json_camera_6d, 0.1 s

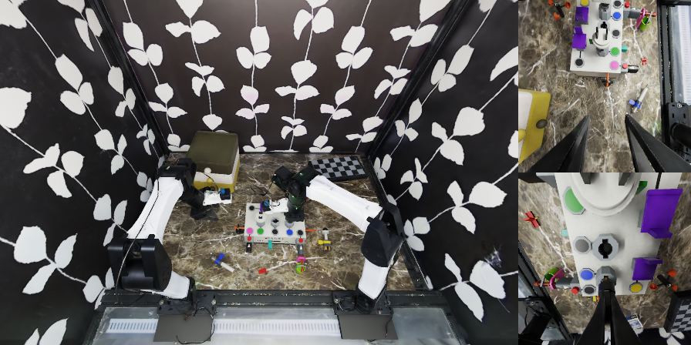R 122 171 820, -4 61 79, 6 -79 61, 6. L -157 143 773, 49 54 69, 4 77 -63, 50. Camera 886, 1 -63 -77
{"right": {"position": [0.122, 0.171, 0.820], "rotation": [-0.998, -0.067, 0.007, 0.057, -0.788, 0.613], "gripper": 0.006}, "left": {"position": [-0.157, 0.143, 0.773], "rotation": [0.870, -0.336, -0.360, 0.037, 0.774, -0.632], "gripper": 0.050}}

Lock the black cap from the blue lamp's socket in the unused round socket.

{"right": {"position": [0.122, 0.172, 0.822], "rotation": [-0.998, -0.069, 0.013, 0.063, -0.786, 0.615], "gripper": 0.000}, "left": {"position": [-0.157, 0.143, 0.773], "rotation": [0.870, -0.336, -0.361, 0.037, 0.774, -0.632], "gripper": 0.051}}
